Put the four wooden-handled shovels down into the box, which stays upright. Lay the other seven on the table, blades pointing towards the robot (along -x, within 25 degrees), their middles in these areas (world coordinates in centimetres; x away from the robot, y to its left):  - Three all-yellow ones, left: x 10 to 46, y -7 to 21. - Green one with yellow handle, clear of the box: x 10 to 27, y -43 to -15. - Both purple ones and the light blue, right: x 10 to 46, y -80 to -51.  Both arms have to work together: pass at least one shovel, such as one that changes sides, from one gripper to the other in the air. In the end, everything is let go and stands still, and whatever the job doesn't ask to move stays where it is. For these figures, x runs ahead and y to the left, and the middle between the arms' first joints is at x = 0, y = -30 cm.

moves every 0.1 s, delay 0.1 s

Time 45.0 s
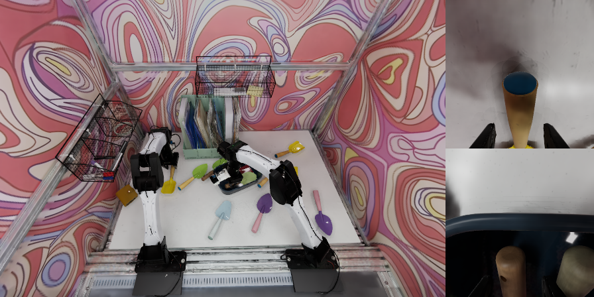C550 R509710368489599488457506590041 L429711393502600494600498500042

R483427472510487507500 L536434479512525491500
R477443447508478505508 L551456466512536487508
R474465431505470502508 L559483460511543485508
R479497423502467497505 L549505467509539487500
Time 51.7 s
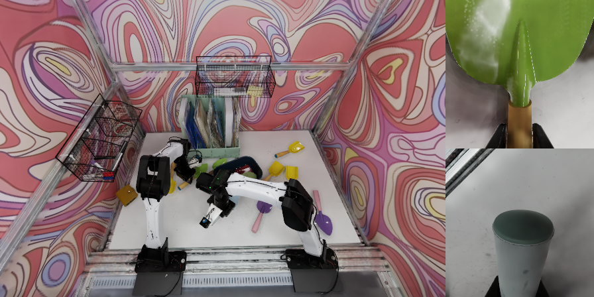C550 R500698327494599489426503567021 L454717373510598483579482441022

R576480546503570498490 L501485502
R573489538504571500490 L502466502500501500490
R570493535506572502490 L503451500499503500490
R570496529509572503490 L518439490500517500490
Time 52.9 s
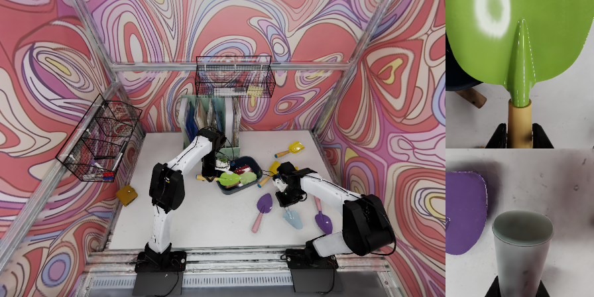C550 R573710338499600502596500529021 L487688360497599488493488401022

R507515519513517502490 L537487456505568502490
R501506522513509502490 L534494454504568504490
R499502520511505501490 L533501454503568504490
R500499517509503501490 L531518457503566505490
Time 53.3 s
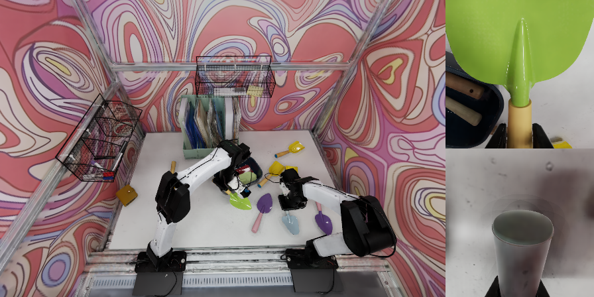C550 R576717338499600506599500511021 L503686345490599496431490428022

R501497515508502500490 L530532460503564505490
R501495513507501500521 L518549474502546504490
R501495512506501500521 L511558489502530502490
R501488512506501500518 L503555501502515500490
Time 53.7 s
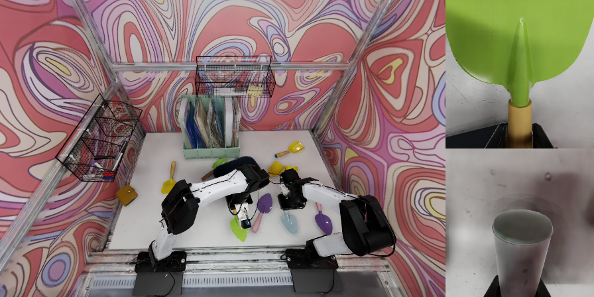C550 R576717339498600509600501510031 L512697330484599502404484478022

R501481513506501500500 L500551507502508500490
R500463516505503500500 L499541505502505500490
R499445519506505500500 L497533504501503501490
R495437535505517499500 L496523503
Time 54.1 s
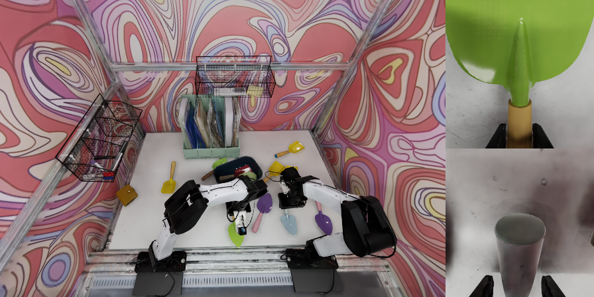C550 R576713341498600510600501509040 L512711330484599504402485486022

R493440545502529498500 L496516502
R489458557499541498500 L494512501
R487476561497549498500 L492510500500502503490
R486492556498550498500 L491509500500501503523
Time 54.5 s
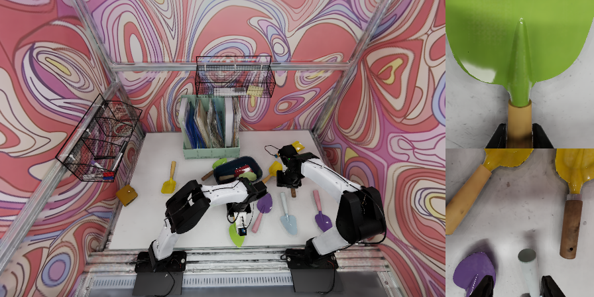C550 R572696360501599514598501481040 L514714331486599505402487486022

R487497553501549497500 L490508499499501504523
R490498541503541497500 L491500500499501504520
R492498533503535497500 L492491500499501504500
R496496520503525497500 L494473503502495502500
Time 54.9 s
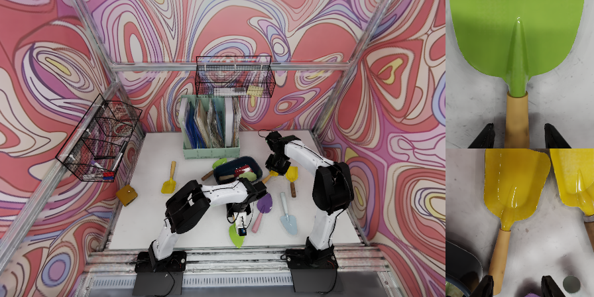C550 R566698377508599511581500442040 L513714331486599505402487487044

R499495514503517497500 L496455507505488499500
R501494506502510497500 L498453514510470492500
R501493504502505498500 L497456520515454487500
R501493504502503498500 L496465524516442482509
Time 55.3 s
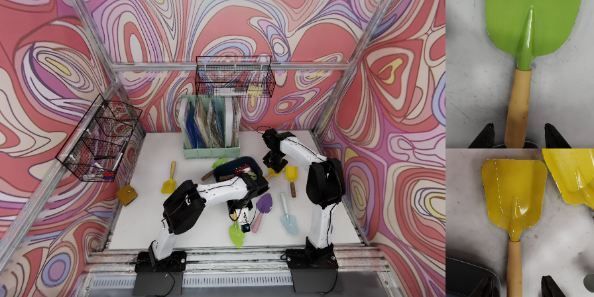C550 R565699381511599509570499428040 L514705333489599508404492473044

R501494504502501498500 L499474526517436479509
R501493504502501498500 L501481527515433475505
R501494504502500498500 L503483529515432472500
R500495504 L505481531514432467500
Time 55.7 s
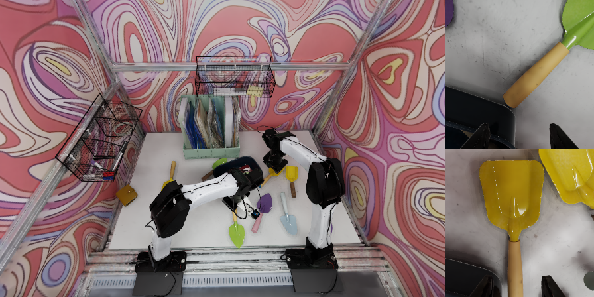C550 R565698381511599509568499427040 L513698339499598519436514425052

R500497502 L506479532514432464500
L506476532512432461500
L506475533511433459500
L504474533509434456500
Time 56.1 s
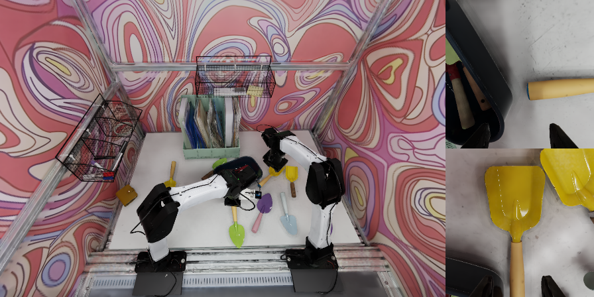C550 R565697382513599511569499427040 L512695345509594533499533406052

L503473533508435454500
L501470532507437452500
L501468532506438450500
L498466531505439447500
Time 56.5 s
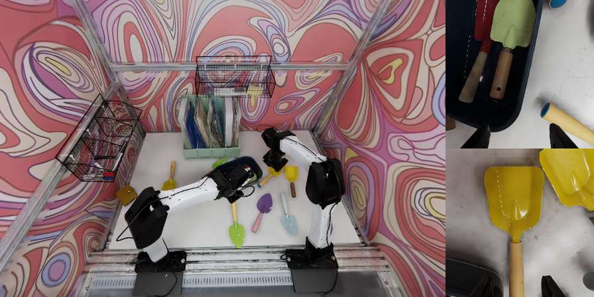C550 R565697382513599511569499427040 L511692351519587546564525427052

L496465530504441445500
L493463528503443443500
L492462527503444442500
L490460526502446440500
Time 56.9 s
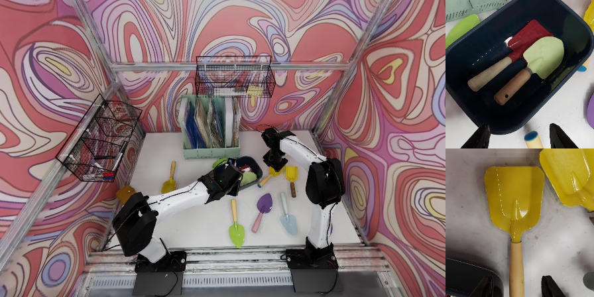C550 R565697382513599511569499427040 L509687356526576559596487474052

L488460525502448438500
L485460523501451437500
L484460521501453436500
L484461518502458438500
